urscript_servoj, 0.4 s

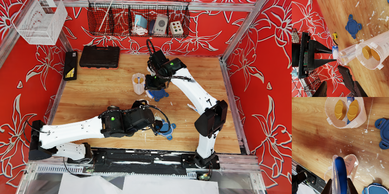R joints 36 110 111 -71 -19 28, 325 -10 206, 9 46 -88, 21 -88 -43, 23. L joints -76 78 72 -45 -44 61, 201 11 253, 79 -25 -56, -46 36 -81, 38. Camera -112 -10 908, 48 1 -88, 4 -100 1
servoj([0.6281, 1.9222, 1.9349, -1.2354, -0.3269, 0.4802]) # right
rq_move(193) # right
servoj([-1.3180, 1.3585, 1.2562, -0.7922, -0.7596, 1.0723]) # left
rq_move(151) # left

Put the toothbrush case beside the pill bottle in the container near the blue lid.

servoj([0.6549, 1.9813, 2.0863, -1.3333, -0.3500, 0.6802]) # right
rq_move(255) # right
servoj([-1.2758, 1.3590, 1.2402, -0.6755, -0.7781, 1.2703]) # left
